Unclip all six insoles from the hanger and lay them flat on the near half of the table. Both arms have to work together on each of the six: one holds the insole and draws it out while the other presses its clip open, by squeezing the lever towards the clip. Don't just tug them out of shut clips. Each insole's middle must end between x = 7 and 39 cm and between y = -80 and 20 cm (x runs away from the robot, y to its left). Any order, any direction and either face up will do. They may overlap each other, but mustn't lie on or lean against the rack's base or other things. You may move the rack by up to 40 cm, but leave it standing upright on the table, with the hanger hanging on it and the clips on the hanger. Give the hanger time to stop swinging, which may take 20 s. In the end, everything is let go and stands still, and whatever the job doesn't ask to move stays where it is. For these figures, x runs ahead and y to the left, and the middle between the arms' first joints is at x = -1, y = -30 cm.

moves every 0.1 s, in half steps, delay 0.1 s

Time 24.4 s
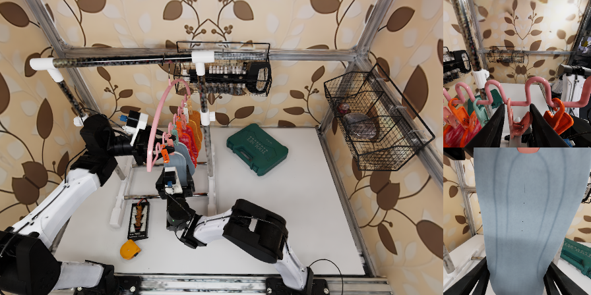C550 R460664364490487599599497510072 L465623356600500505505500400040

R500500500500500500494
R500500500500500500495
R500500500500500500495 L501500502500500500494
R500500500500500500507 L499500504500500500494
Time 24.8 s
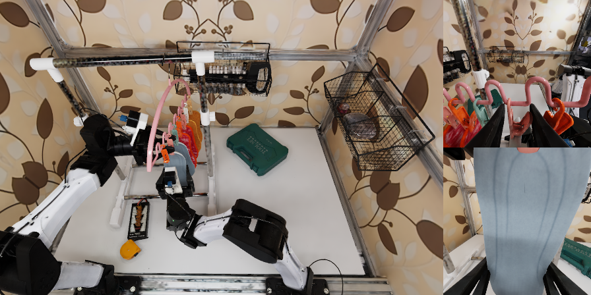C550 R460664364490487599599497510071 L465623355600500505505500400039

L499500504500500500488
L499500504500500500488
L499500504500500500488
L499500504500500500488
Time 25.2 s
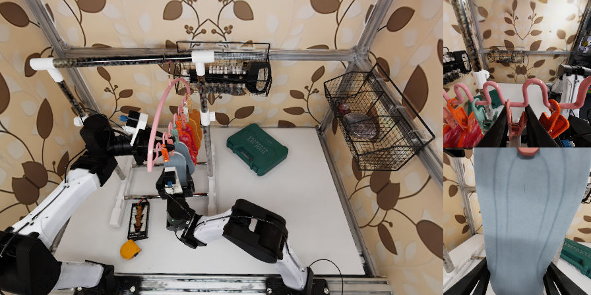C550 R460664364490487599599497510071 L465623356600500505505501400024

L501502504498502501488
L503502501498502501490
L502504499496504501492
L500504500496504501492
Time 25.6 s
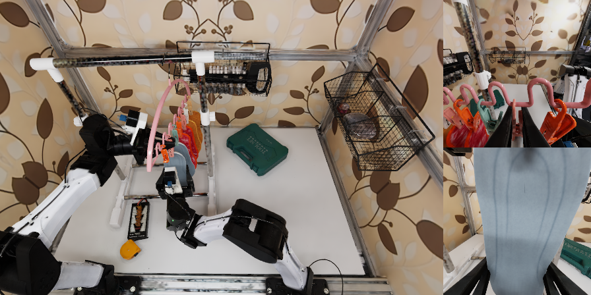C550 R460664364490487599599497510071 L465623356600500506506502400014

L500504500496504501495
L502504499498502501495
L502504499498502501504
hold
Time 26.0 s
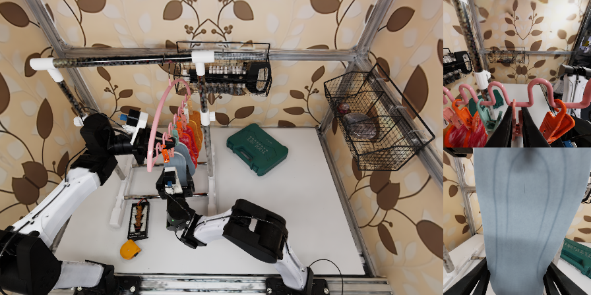C550 R460664364490487599599497510071 L466623356600500505505501400014

hold
hold
hold
R500512500 L500502500
R500526500
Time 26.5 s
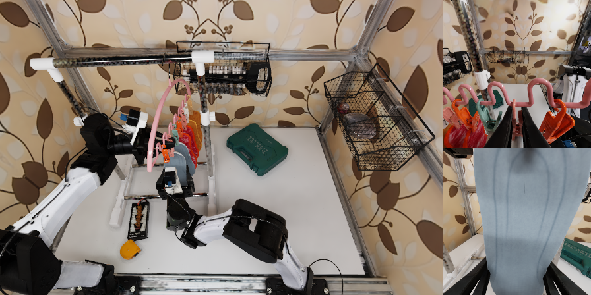C550 R460664364490487599599497510071 L466623356600500505505501400014

R501542496
R502550493
R506540473487504498500
R511528456475506495500
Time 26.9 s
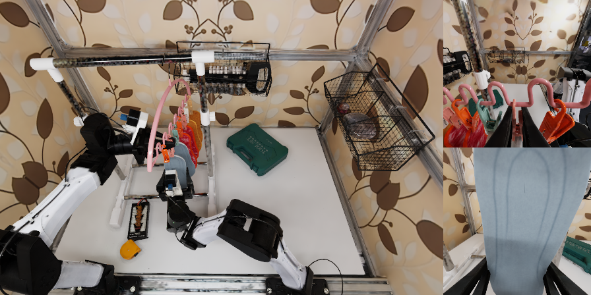C550 R460669365490487599600498509071 L466623356600500505505501400014

R528520438463508495500 L499500498
R549508431454508494500
R582510448454510494500 L499498496
R604530464455510490500 L501498496
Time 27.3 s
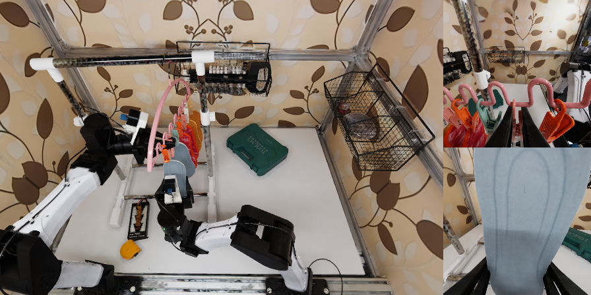C550 R461669356489503599599501511071 L466623356600500505505501400014

R613556473455510485500 L500496494
R613566478456506481500 L499496492
R614558481459504484500 L497496492
R618548480460504486500 L497494491
